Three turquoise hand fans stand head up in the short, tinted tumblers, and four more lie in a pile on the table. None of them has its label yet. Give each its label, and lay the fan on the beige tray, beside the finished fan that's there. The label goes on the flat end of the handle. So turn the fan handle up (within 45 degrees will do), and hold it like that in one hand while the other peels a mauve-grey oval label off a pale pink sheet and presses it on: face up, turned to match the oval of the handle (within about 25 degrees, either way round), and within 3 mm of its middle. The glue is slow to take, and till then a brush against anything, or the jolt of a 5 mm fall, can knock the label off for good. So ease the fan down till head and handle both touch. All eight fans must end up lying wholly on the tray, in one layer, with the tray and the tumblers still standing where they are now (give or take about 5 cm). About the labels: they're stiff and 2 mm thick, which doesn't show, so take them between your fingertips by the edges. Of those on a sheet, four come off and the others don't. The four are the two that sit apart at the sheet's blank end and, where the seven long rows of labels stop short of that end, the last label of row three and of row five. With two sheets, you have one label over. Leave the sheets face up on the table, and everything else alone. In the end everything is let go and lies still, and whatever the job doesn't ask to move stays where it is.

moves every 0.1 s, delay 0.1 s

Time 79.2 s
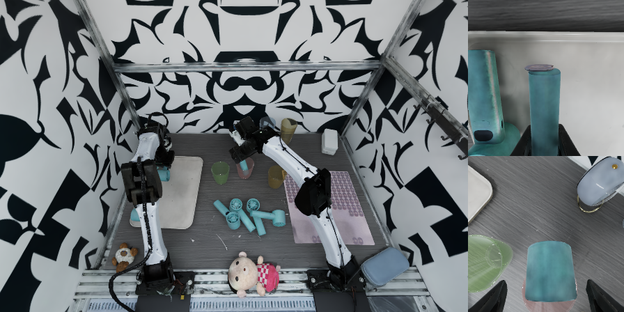C551 R507686402474586545581494559078 L420712403502599511600498495022

R496514512 L502513502
R497510512 L502512500501501500490
R498506511 L502508501
R499504509 L502507502
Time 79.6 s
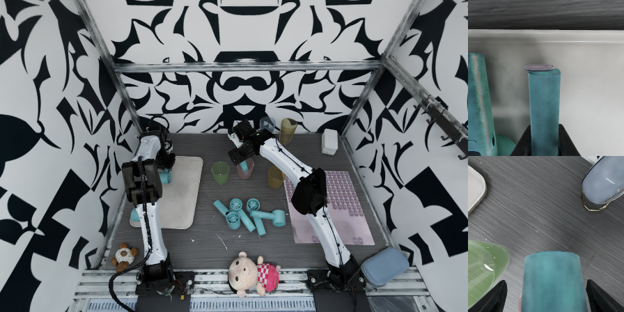C551 R506691404475586544581494559078 L420717403502599512600498495022

R500503507 L502509499
R500503507 L502510498499501500490
R501503506 L502510498
R501504506 L502509499
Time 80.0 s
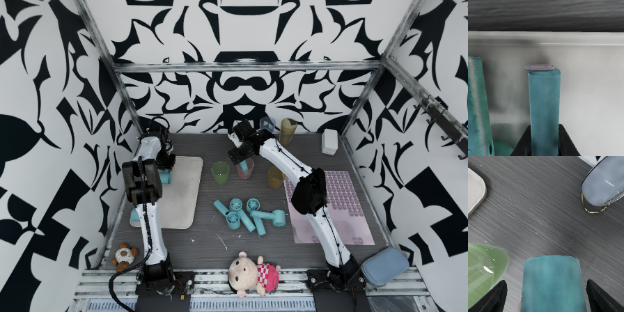C551 R506691405474586545581494559078 L420718403502599512600499495022

R501504505500501500462 L502509498
R501505503499500500462 L502509498498501500490
R501505501499500499480 L502509498
R501504499499500499488 L503509498
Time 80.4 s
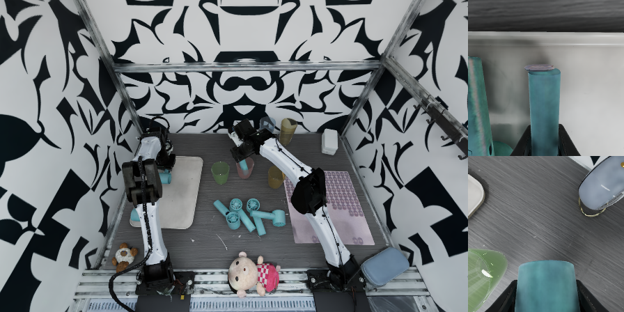C551 R506691406474585546581494558053 L420718403502599512600499495022

R502497497500500500488 L503509498
R502490495500500500488 L503509498
R502483495501500501490 L503506498499501500507
R503477494502500502490 L503504497
R503468493504499503490 L502503497499500500514
R504459492505499503490 L502502497499500500506
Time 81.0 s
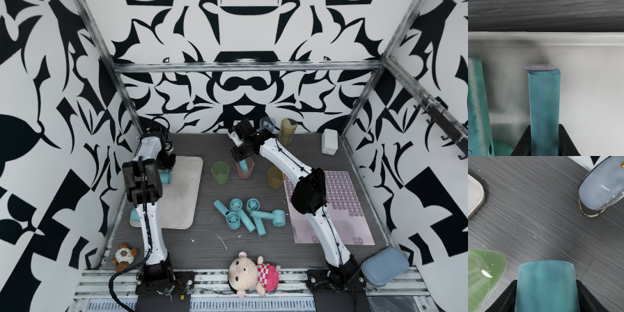C551 R506691406474585546581494558053 L420719403501599512600499495025

R504448491507499505490 L501501497499500500510
R503437491510500506490 L500500498499500500505
R503426491512499508490 L500492494
R501418492514499509490 L501483491497500499500
